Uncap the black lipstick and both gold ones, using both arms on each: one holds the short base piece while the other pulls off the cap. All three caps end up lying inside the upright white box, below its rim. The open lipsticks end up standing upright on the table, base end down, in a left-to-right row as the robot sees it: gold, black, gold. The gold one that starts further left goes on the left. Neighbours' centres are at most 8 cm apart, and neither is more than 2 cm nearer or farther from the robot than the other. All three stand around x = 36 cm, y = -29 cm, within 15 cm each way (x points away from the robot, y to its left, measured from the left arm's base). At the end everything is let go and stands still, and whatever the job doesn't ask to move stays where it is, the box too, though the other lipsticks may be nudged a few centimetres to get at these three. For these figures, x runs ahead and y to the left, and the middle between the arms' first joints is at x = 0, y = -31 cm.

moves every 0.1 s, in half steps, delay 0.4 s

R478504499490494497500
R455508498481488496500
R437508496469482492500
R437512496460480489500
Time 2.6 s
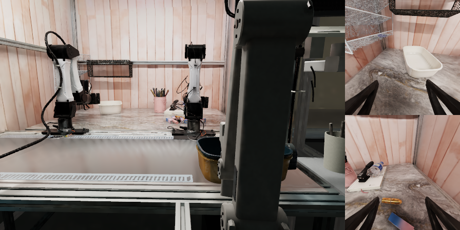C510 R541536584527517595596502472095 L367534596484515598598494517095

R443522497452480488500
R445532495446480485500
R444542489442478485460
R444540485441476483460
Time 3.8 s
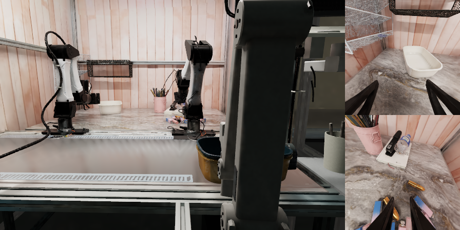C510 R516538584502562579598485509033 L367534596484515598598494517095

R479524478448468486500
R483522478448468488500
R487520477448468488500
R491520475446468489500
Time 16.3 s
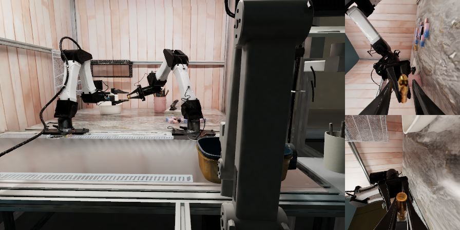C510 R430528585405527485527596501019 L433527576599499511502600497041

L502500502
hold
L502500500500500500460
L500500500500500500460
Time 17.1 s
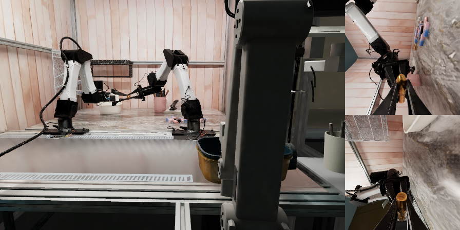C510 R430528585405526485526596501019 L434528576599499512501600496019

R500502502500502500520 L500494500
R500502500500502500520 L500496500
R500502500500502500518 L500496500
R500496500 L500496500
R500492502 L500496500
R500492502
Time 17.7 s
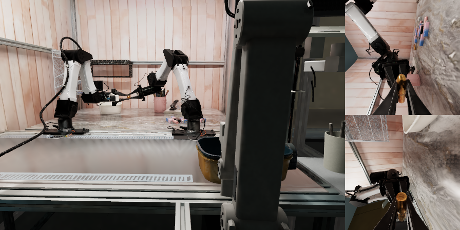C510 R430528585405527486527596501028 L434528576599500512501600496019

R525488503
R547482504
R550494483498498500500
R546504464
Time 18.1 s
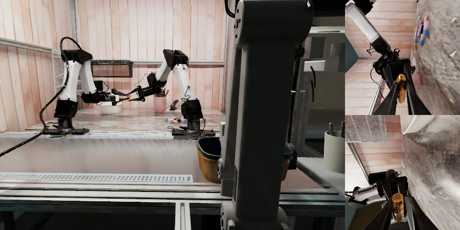C510 R430529585405527486528596501038 L434527576599499512501600497019

R532518448 L498498500459500493490
R517528443496496501500 L497496504428498489490
R510530454496496501500 L493494509420494488490
R508526467535484504500 L492494513398492487490
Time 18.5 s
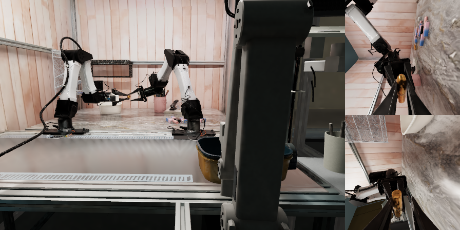C510 R433529585405527486527596501038 L434528576599499511501600497019

R504520471575472506500 L492492517377490483490
R505518473612462510500 L492492517359488482490
R505516473631456514500 L492492519348488481490
R502516471641452514500 L490492519344488480490
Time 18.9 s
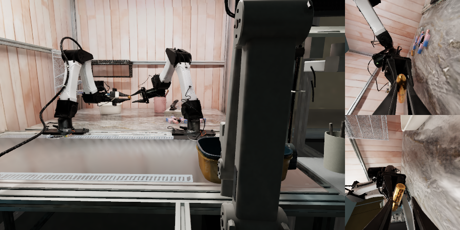C510 R436531580404525488525597506038 L435528574600500507503594467019

R500514470645450514500 L490492519340488480490
R498512466649448515500 L492492519383488485490
R498510468649448515500 L492492517428490489490
R488506471608460512500 L494494513465492494490
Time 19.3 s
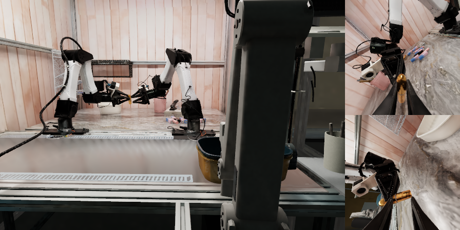C510 R437531581404526489518585549038 L435528573600499508507562422019

R481506474566472508500 L495494511483494496490
R479506480533484504500 L495498507490496499490
R482506488514492502500 L495498505494496499490
R485508494506496501500 L497498504
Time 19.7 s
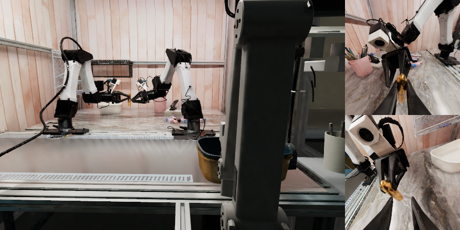C510 R438533579405529488498531595038 L435527575599500512512504401019

R485512496 L496498502
R486514498
R486516498
R486514498
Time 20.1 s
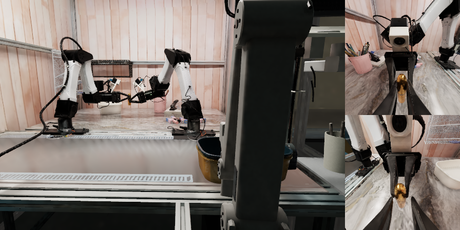C510 R434533576405529485486504599038 L435527576599500514514497401019

R486512498
R490510499
R494508501
R498506502
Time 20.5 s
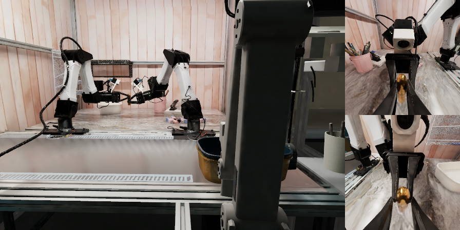C510 R432533575405529485485501599038 L434527576599499515515495401019

R498506502
R500506502
R500506502
hold
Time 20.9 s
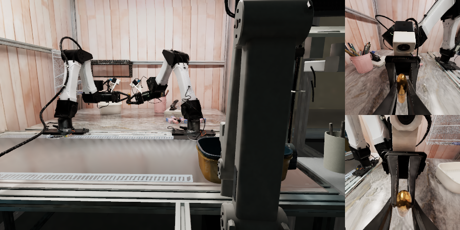C510 R430534575405529485485501599038 L434527576599499515515496401019

hold
hold
hold
hold
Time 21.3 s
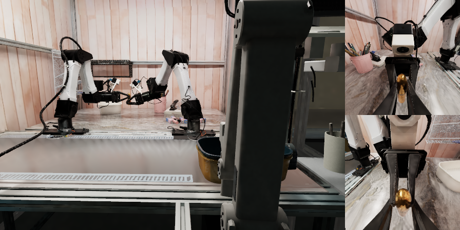C510 R430535575406529485485502599038 L434527576599499515515496401019

hold
hold
hold
hold
R500498500500500500461
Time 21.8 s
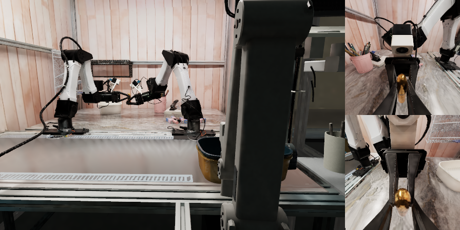C510 R430535575406529485485503599038 L434527576599499515515496401019

R500498500500500500461
R500498500502500500482
R500498500500500500482
R500498500500500500482
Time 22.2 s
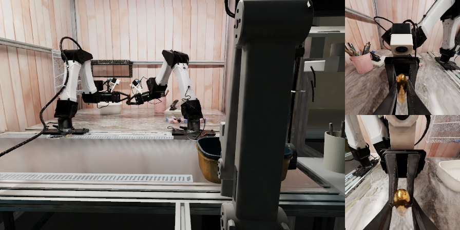C510 R430535575406529485485503599038 L434527576599499515515496401019

R500508500 L498480500
R500520500 L496460501
R500530498 L496442501
R502544500 L496430501
R504562499 L494418503
R506578501501504492490 L497406504505502495490
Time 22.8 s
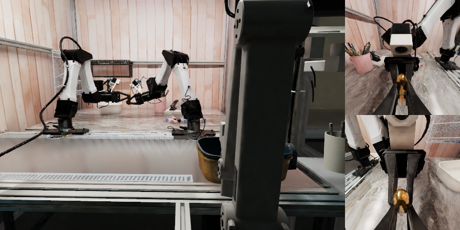C510 R430535575405529484485503599019 L434526576599500516516496401019

R509596505500508488490 L497410506505504495490
R509610505502508486490 L497410508507504493490
R509620507502520484490 L497416506507504491490
R504590503502528488490 L498460500498506496490
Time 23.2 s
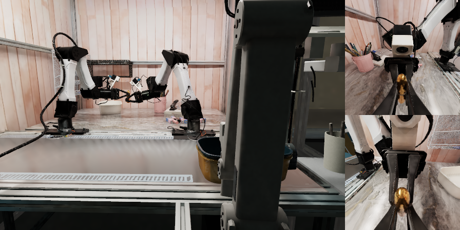C510 R429531574405523480480502598019 L433523575598503517517493402019

R500562502505532493490 L502484502492506499490
R491542507510534499490 L502492504492504499490
R491530511510538501490 L502492504492504499490
R496526513508540501490 L502494504494504499490
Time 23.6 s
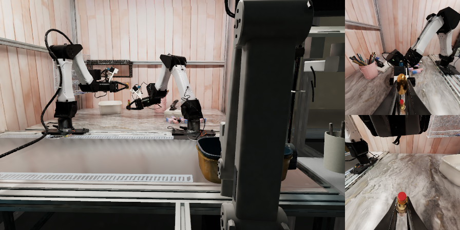C510 R430545575405529485486506599019 L432511576598499518518500402019

R498520514506540501490 L502494504494504499490
R498514516506540501490 L502494504
R500512514506532501490 L501496504
R502510512506526501490
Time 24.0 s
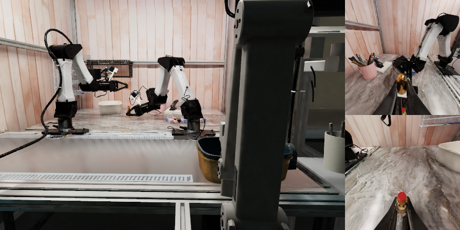C510 R429554574406533499501505600019 L432510576599499517517499401019

R503512510506516503490 L500504502
R505514505504510503490 L500506502
R504516499504506501490 L502506502
R506518497 L500506502
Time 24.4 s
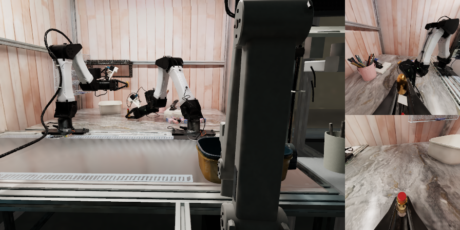C510 R429557575407535515517504598019 L432509576599499516516498401019

R505518495 L500506502
R507518493 L500504502
R507518491
R507518491
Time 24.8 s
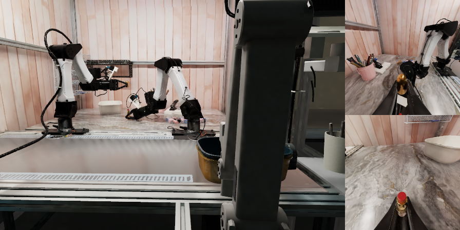C510 R428558576408534519521503598019 L432509576599499515515497401019

R507518491
R507518491
R507516491
R507516491
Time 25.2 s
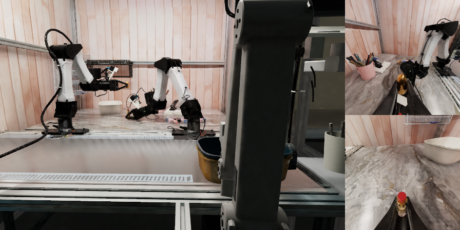C510 R428558577408533520521502598019 L432509576599499515515496401019

R505516491
R505516493494500497490
R503516494494500497490
R503516494494500497490
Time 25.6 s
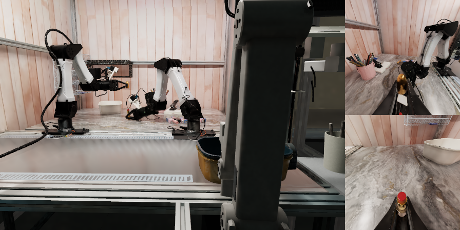C510 R428558577407532521522500598019 L432509576599499515515496401019

R503516494494500497490
R503516494496500497490
R503514494496500497490
R503514494496500497490
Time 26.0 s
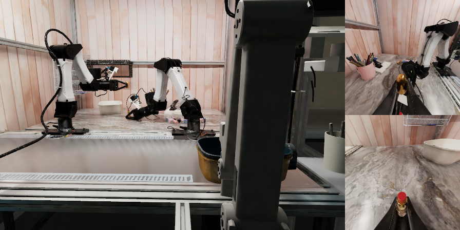C510 R429558576407531521522500597019 L432509576599499515515496401019

R503514494496500497490
R503506496496500497520 L490506517499488510490
R501496496496500497520 L478514535496476519490
R501494496496500497518 L464520553495466525490
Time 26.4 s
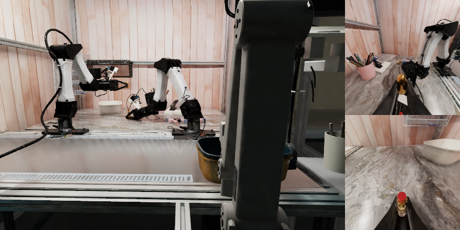C510 R429558576407531522523500597019 L432509576599499515515496401019

R500486502 L454522562496460529490
R512482500 L448532569492458531490
R524480497 L447540571490458532490
R545464492499500494500 L446542569488460532490
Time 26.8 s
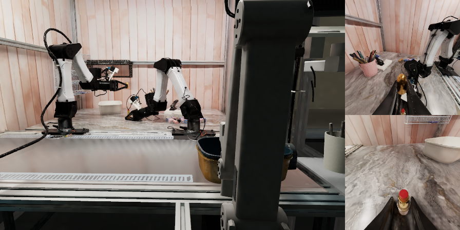C510 R429559575408532521522501598037 L431511580598504521521495402019

R561448490499498492500 L445540572486460532490
R576436494500496484500 L445544572484460532490
R578424498504492481500 L443550574482460531490
R574416499510488481500 L442552570479458529490
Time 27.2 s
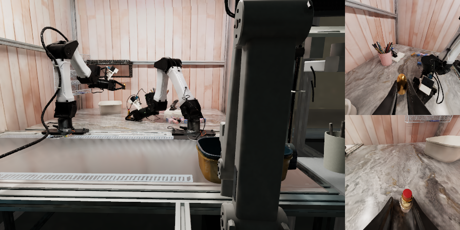C510 R430559574408534520522501598038 L423514591590518540541496409019

R570410497516484480500 L440550570478458529490
R570412497516482480500 L438544570477458527490
R570412499518480480500 L439542572477458527490
R569408505520480481540 L436542571475458525490
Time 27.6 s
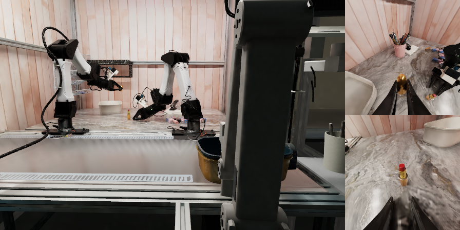C510 R443559571414549518524508597038 L416518603577532554558497419019

R571406507520480483540 L438544568473458524490
R573410507520480481539 L436544567473456522490
R576416508520480481517 L436544565470456520490
R579424506522480479510 L435548563468456516490
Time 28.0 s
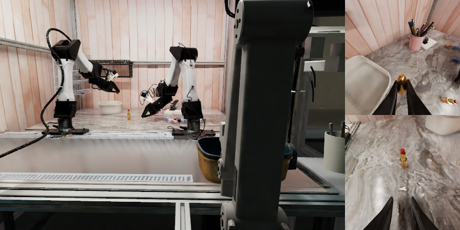C510 R457555568423563511522509597047 L408523615561547564573498432019

R581430506523480477500 L437550560468456516490
R583436505523482477500 L440558554468454514490
R584440509525482477500 L444568548465454512490
R586446511525482475500 L452576538465454511490
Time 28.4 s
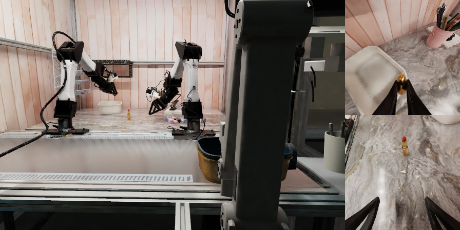C510 R468550566431572505517509598093 L401527625544559568584500445019

R586450511525482475500 L460580533463454509490
R584454513525482475500 L468578520463454509490
R583456516527482472500 L477572511465454507490
R571460521527482472500 L484564498464454505490
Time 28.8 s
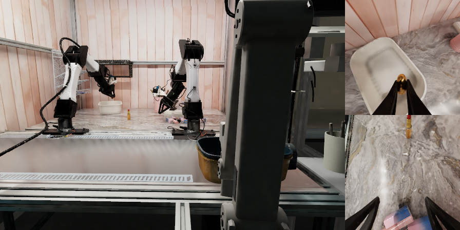C510 R484549563443582498511510599094 L392535638524572566594500466019

R564462524527482472500 L493558491464456505490
R552466530527484472500 L500550488468464502490
R544470533526484470500 L502546484472470504490
R537472536526486470500 L499544478478480503490
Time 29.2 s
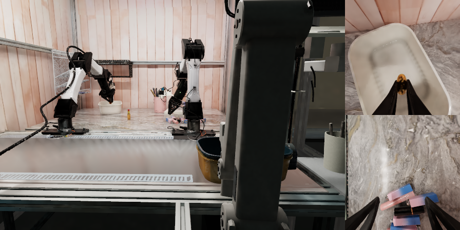C510 R497550560457590493507511599094 L386545645507582557599500487019

R529474539524486471500 L499540480484488504490
R521476542524488471500 L502536484488492504490
R515476542522488471500 L505534489492496503490
R512480543521488471500 L505536493494498503490
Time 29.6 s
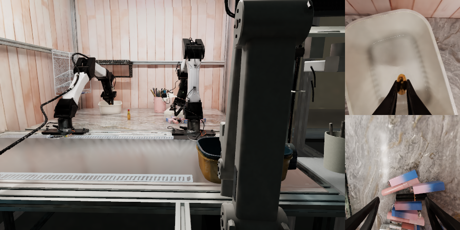C510 R505552557472595490501511599094 L385550646499588548600500503019

R512482543520490469500 L507536495
R508484543519494477500 L507532495
R506482544520498485500 L507530493
R502478546522500495500 L507528493
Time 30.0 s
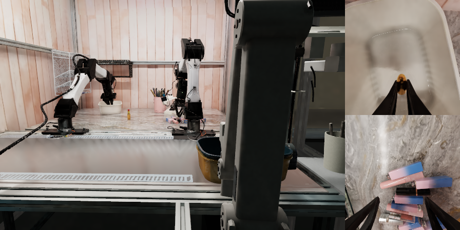C510 R508553557489599489496511599094 L385553645497590544600500506019

R498474547522500501500 L507528491494498503490
R494474545523500503500 L507528491494498503490
R492474545521500505500 L507526491494498503490
R492472545521500505500 L507522491
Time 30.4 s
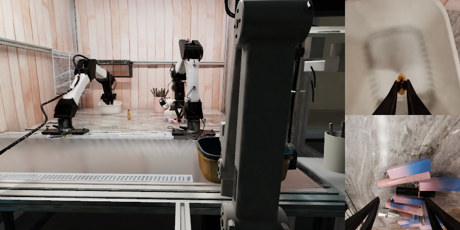C510 R510556556502599488492512599094 L385554646497589545600500506019

R491474543521500505500 L505516491
R491474541521500505500 L501508496
R492478533517500504500
R495482521512500502500
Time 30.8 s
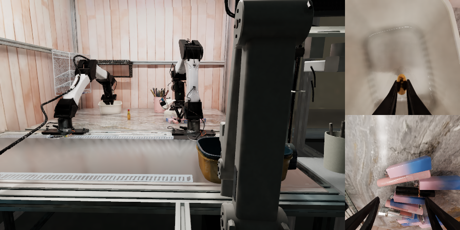C510 R510556557503599488493512599094 L385556645496590544600501507019

R497484510508500503500
R499490504
R500496500
hold
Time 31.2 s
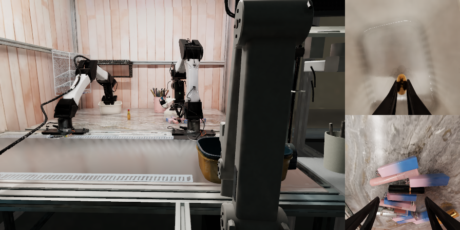C510 R510554561502600494493506600094 L386558644495591542600502507019

hold
hold
hold
hold
